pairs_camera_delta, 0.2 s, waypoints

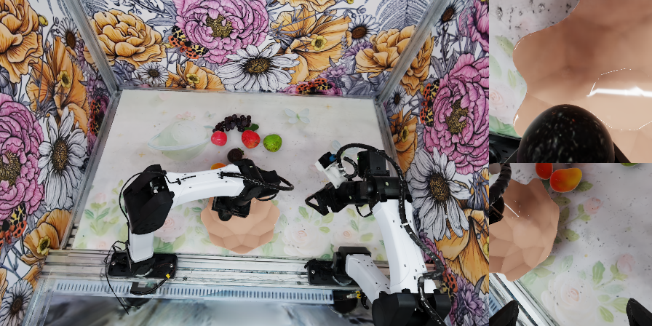R 215 91 868, -55 12 83, 75 -36 55, 90. L -58 142 939, -31 38 87, 94 27 22, 59. Camera 982, 2 -51 -86

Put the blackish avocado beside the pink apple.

R: position x=+0 y=+0 z=+0 rotation rx=-0.1 ry=+0.0 rz=-0.1 grip=+1 | L: position x=+1 y=-3 z=-5 rotation rx=+0.2 ry=+0.4 rz=-0.2 grip=-25
